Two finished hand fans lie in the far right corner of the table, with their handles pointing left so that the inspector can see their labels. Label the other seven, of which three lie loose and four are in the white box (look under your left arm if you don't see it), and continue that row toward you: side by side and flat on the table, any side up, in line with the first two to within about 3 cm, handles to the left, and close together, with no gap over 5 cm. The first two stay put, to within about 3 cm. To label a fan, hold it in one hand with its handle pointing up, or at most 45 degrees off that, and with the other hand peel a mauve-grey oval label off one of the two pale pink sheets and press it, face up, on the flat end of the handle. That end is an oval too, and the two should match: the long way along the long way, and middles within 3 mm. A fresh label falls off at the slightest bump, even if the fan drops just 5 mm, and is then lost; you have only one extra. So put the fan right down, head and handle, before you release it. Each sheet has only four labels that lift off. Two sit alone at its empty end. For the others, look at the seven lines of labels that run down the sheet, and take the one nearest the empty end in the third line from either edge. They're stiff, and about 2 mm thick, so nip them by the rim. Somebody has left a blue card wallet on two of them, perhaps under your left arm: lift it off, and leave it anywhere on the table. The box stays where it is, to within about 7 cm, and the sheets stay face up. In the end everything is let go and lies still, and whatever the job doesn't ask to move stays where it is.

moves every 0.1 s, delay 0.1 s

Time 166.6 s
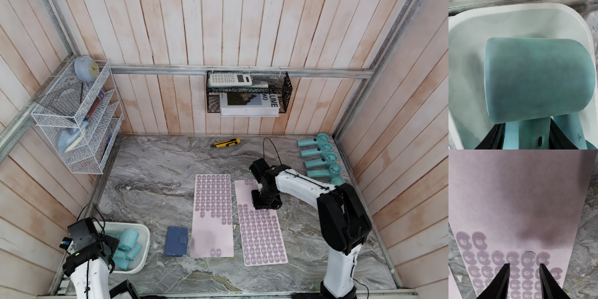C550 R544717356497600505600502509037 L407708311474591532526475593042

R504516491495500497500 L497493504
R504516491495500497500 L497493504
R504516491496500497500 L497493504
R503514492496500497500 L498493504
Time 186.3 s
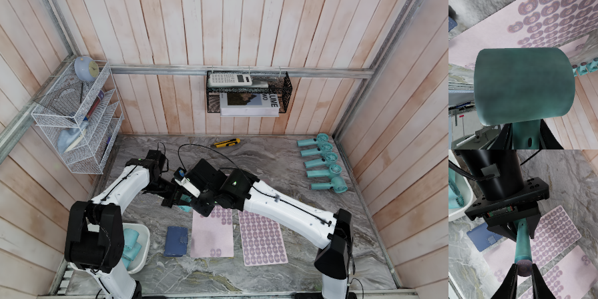C550 R484669340461584537551486585019 L480688347576565493530475592023

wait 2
R500503500
R500506500500500499500
R500507501
R499505501
R499504501
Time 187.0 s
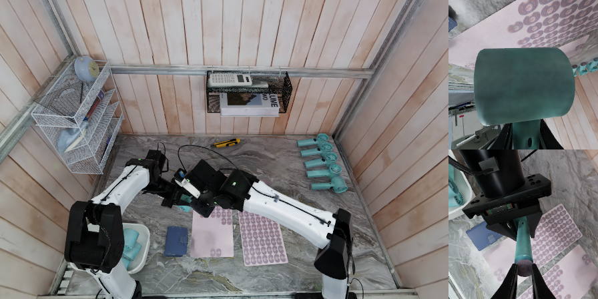C550 R484670340462585537551486585019 L480688347576565493530475592023

R498503501
R498502501
R498501501
R498501501
R498501501
R498500501
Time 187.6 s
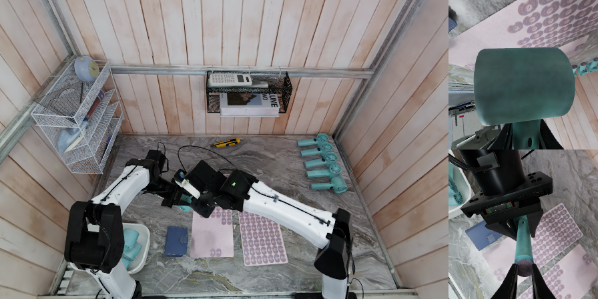C550 R484671340462585537551486585019 L479688347576565493530474592023

R498500501
hold
hold
hold
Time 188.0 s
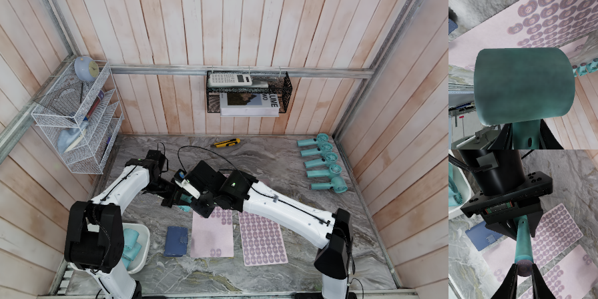C550 R484671340462585537551486585019 L479689347576565493530474592023

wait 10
R499492500501500502500
R498484499502499504500
R498485499502499503500
R498485500501500503500
R498485500501500503500
R499485501501500503500
R499487500501500503500
R500489500
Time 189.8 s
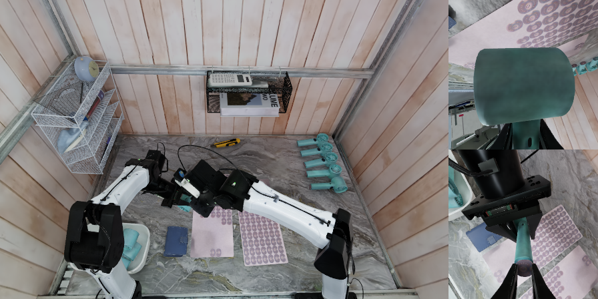C550 R484670340461584537551486585019 L480688347577564493530475592023

R500489499
R501491499 L499501502
R502493498 L499501502
R503497498 L499501502
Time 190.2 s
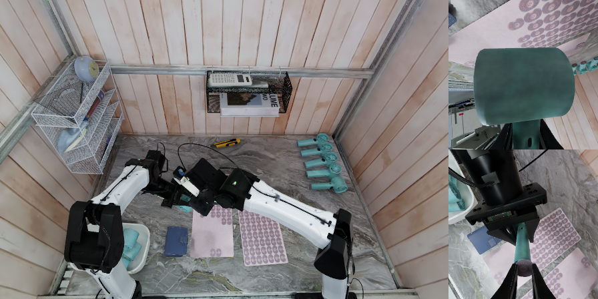C550 R483668341460583538552486584019 L480688347577563493529475592023

R503497498 L499501502
R504497498 L499501502
R503498498 L499501502
R503498498 L499501502
R503497499 L498501502
R503497499 L499501502
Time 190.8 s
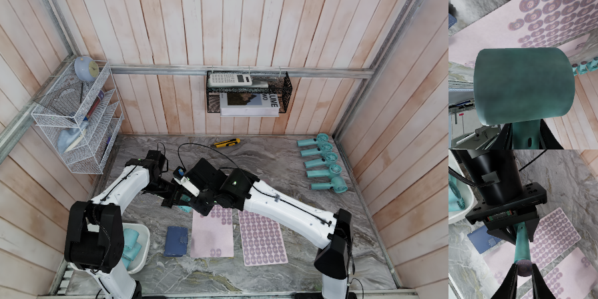C550 R483668341460583538552486584019 L480688347577564492530475592023

R502497499 L499501502
R500498499
hold
R500502500
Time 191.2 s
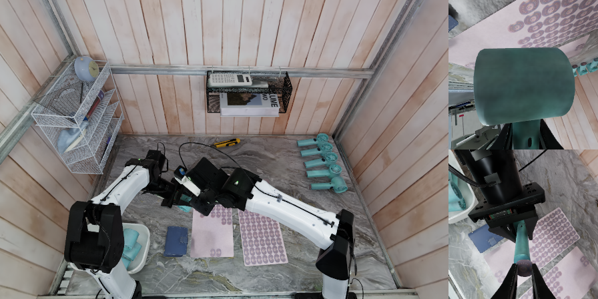C550 R484667340460583538552486584019 L479688347576564493530475592023

R500502500
R500502500
R500502500
R500502500
R500502500
R500505500
R500508500499500498500
R500511500
R500512500
R500511499
R499509500
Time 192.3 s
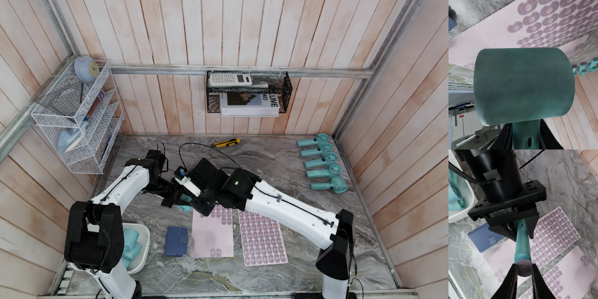C550 R484668340460584538552486584019 L479688347576564493530474592023

R498506501
R498506501
R498506501
R499506501
R499505501
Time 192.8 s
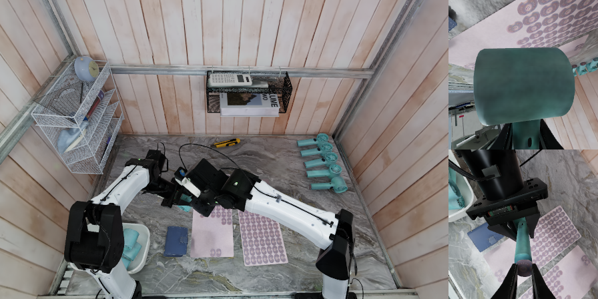C550 R484669340461584538552486584019 L479688347576564493530474592023

R499504501
R499502500
R499502500
R499503500
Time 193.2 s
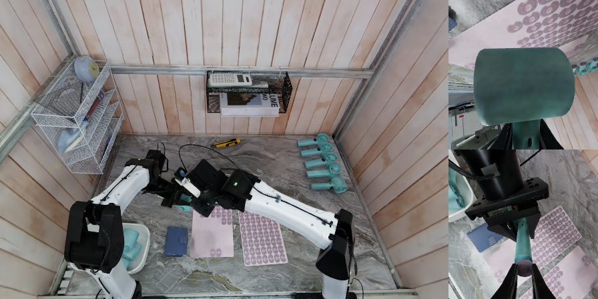C550 R484669340460584538552486584019 L479688347576564493530474592023

R500503500
R500503500
R500503500
R500502500
R500502500
R500502500
R500502500
R500502500
R500502500
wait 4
R500503500499500499500
R499506501499500498500
R499505500
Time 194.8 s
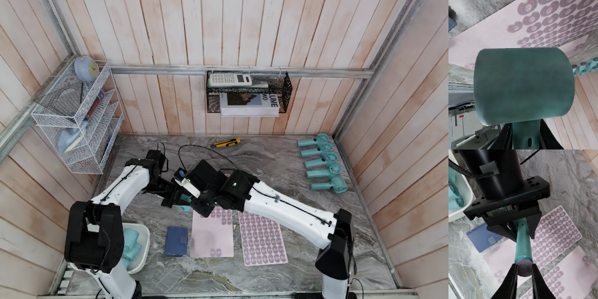C550 R484670340461584537552486584019 L479688347576565493530474592023

R500502500
L501498499
L501498499
L501498499
L501498499
L501499499
L501499499
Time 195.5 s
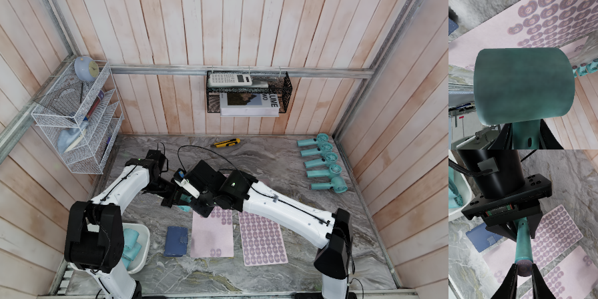C550 R484671340462585537552486585019 L479689347576565493530475592023

L501499499
hold
hold
L501499499
L501499499
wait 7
R500501500500499500524
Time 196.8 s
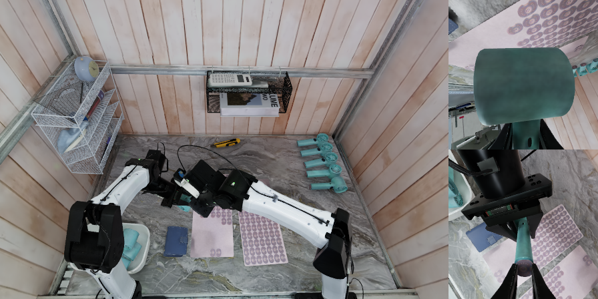C550 R484671340462585537552486585019 L479688347576565493530474592023

R500501500500500500524
R500501499500499500514
R500497499 L497503500
R500494500 L496505500500500504490
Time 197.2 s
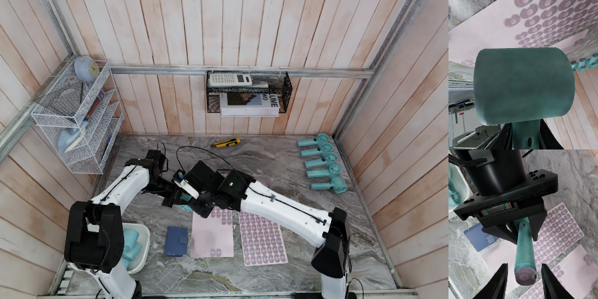C550 R484672341463586536552486585042 L480687347578562493529473592023

R501494500 L496505500500500504490
R501494500 L497505501501500504490
R500494500 L497505501501500503490
R502490498 L497504501
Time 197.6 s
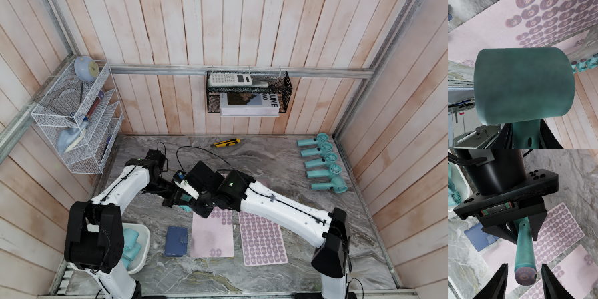C550 R484673341463586536551486585042 L480687347578562493530474592023

R503487497502500503500 L498503501
R506481495502500504500 L499502501
R508475493503500505500
R510470492503499507538 L506501499502503499490
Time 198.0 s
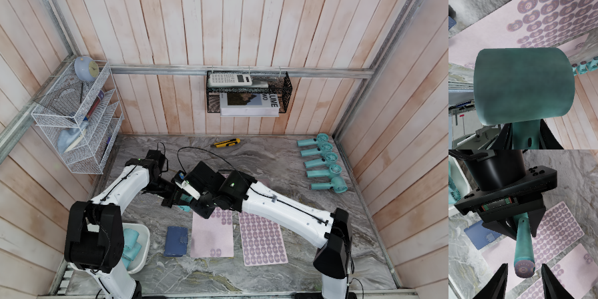C550 R485672340463586536551486585042 L480688347577564493530474592023

R512470491504498507538 L513502498503506497490
R523480494503495507521 L524504496506511493490
R532489499503492508500 L533505494508515490490
R526494501503492507500 L529506496506512490490
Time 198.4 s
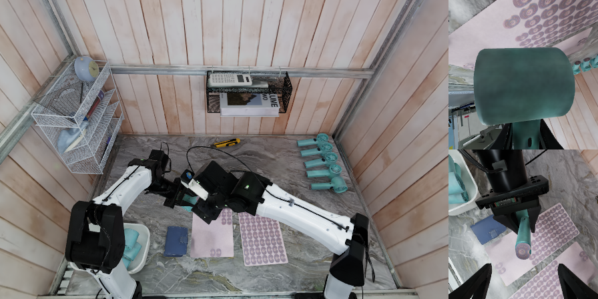C550 R491667336458583536549487586080 L483688346577564491535470589023

R527494508504491509500 L530507496505513489490
R524494508504488511500 L532506496506514488490
R525498505503487509500 L533505496506514488490
R528496506504487510500 L536503496508515486490
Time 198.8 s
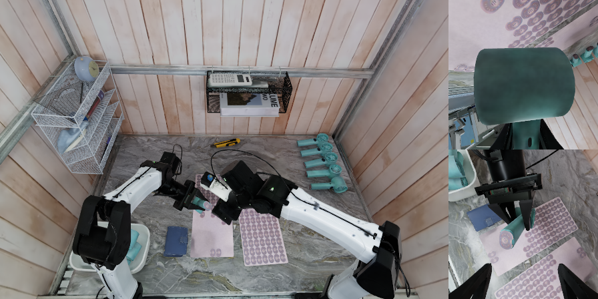C550 R503669338453582533544489589080 L491691344579559484544464582023

R527495505505485511500 L537501497509516485490
R525497502504485510500 L534500499509515486490
R527497503504484510500 L536500499509515485490
R526498503504483511500 L537498499510516484490
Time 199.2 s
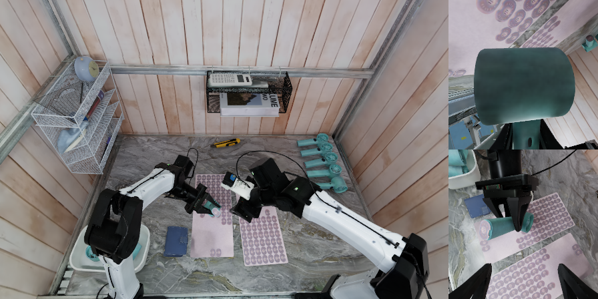C550 R516671340445578529536491593080 L501693342580554475553455572023

R525500501504484510500 L535497500509515485490
R527502500504483510500 L537498499509515485490
R526502499504481510500 L538498498509516484490
R525503499504482510500 L535498497508515485490
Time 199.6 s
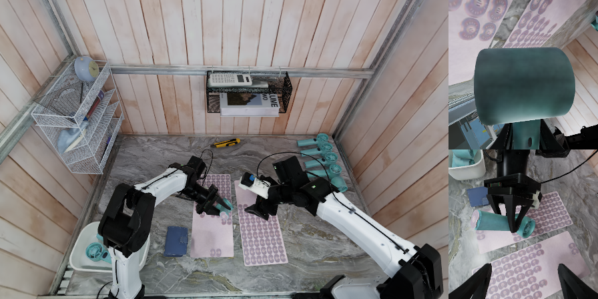C550 R527674343437573524527492596080 L510694340581549467558445560023

R525507499504481510500 L536499497508515484490
R525513496503479510500 L536499495508516484490
R523515496501480510500 L533499496507515485490
R518525497500480509500 L532499495506515486490
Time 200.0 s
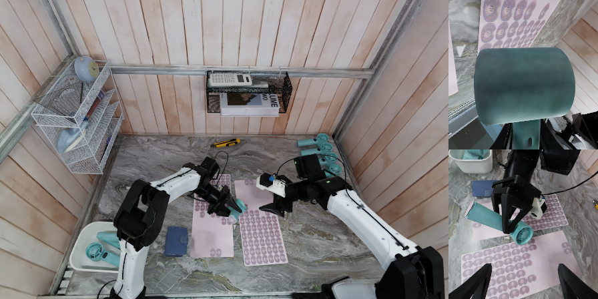C550 R538677346429567519516488598080 L521696339580545459560435546023

R512529496499480510500 L527499494504513487490
R508529495499482509500 L523499494503511488490
R504525496499485509500 L519498493502509490490
R500519495500487508500 L515498494500507491490
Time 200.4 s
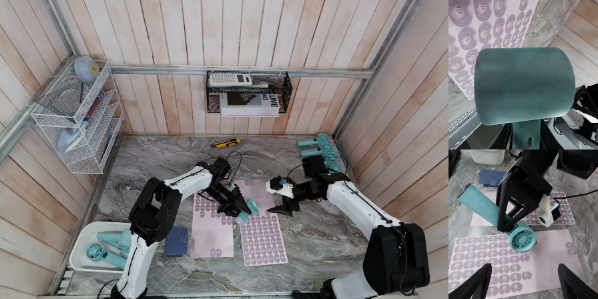C550 R544687349423563509502488599080 L528697339577542453560427533023

R498514495499490508500 L512497496500506492490
R498512495498492507500 L511498497499505493490
R499509496497494506500 L509498497498504493490
R499509496497495506500 L508498496497503494490
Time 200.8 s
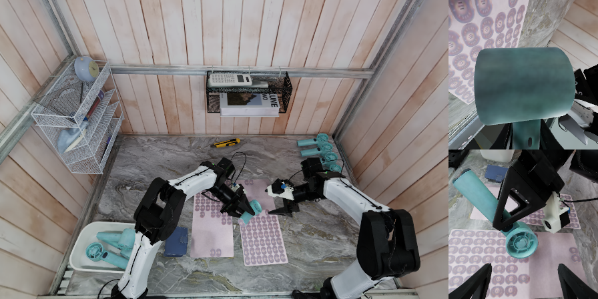C550 R545692350420560503493485599080 L531697338576541450559424528023

R499508496496496505500 L506498497497502495490
R499507497496496505500 L506498498497502495490
R499507497496496505500 L506498498497502495490
R499505497495497505500 L506498498497502495490
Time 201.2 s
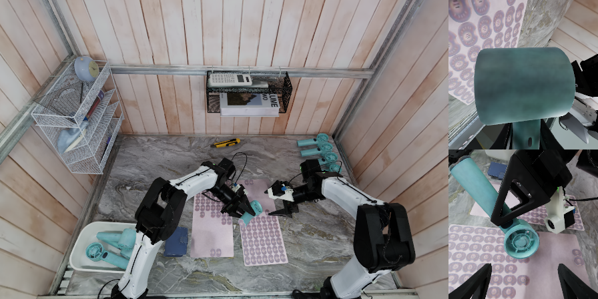C550 R545695350419559501489484598080 L531697338576540449558424528023

R498501497495498505500 L505499498497501496490
R498497497496499505500 L503498498498501497490
R498495498496500504500 L502498499
R498496498495500504500 L501498500
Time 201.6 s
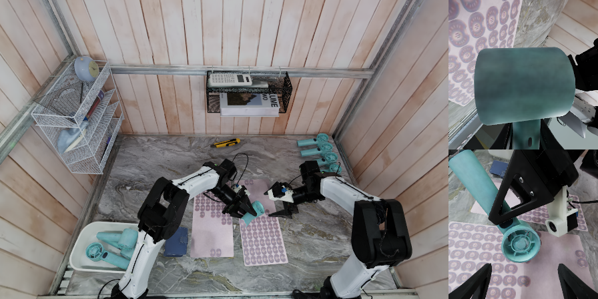C550 R545697350419558499487484598080 L532697337577536447556422529023

R498496498495500504500
R498497498495500503500
R499498497496500502500
R499499498
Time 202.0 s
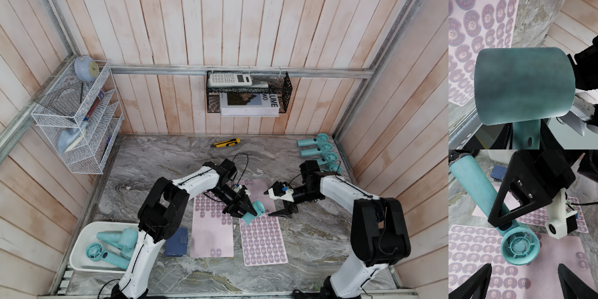C550 R545696349417556497487486598080 L533696337577535447555422529023

hold
hold
hold
hold
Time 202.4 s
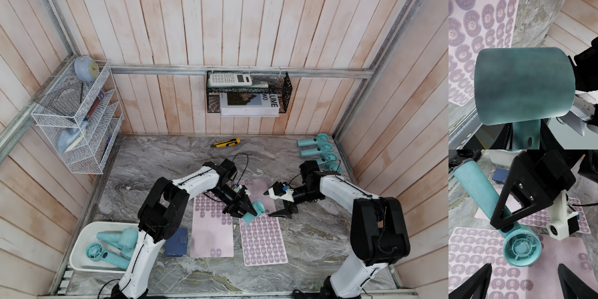C550 R545696349417555496487488598080 L533696337577535447555422529023

hold
R494505499499498499500
R487510498498495499500
R481515497497493498500
R478515496497492498500
R482512496498494498500
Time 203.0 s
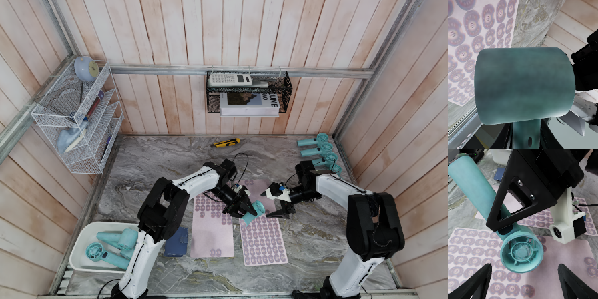C550 R542699349417555491484491598080 L533696337577535447555422529023

R486510498499495498500
R488509499500496498500
R489508499500496498500
R492507499500497498500
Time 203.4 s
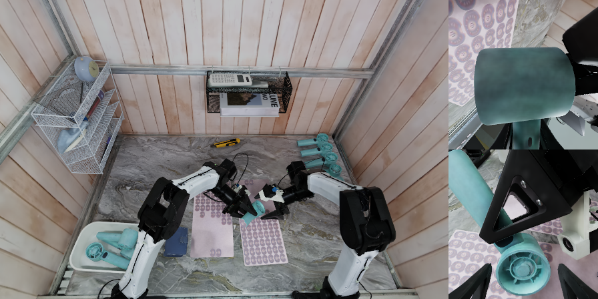C550 R537701348418555485478494597080 L533696337577535447555422529023

R493506499500498498500
R493506499
R493506498
R492507498500498498500
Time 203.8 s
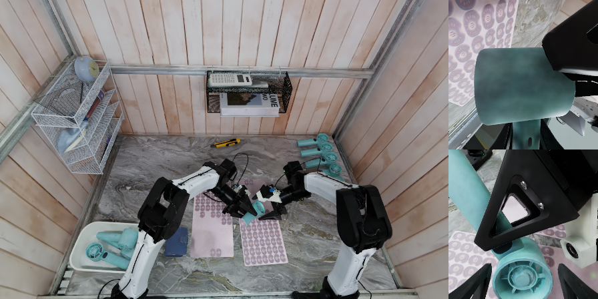C550 R535702348418555483476494597080 L533696337577535447555422529023

R492509498500498498500
R494508498500498498500
R496506499
R497504500
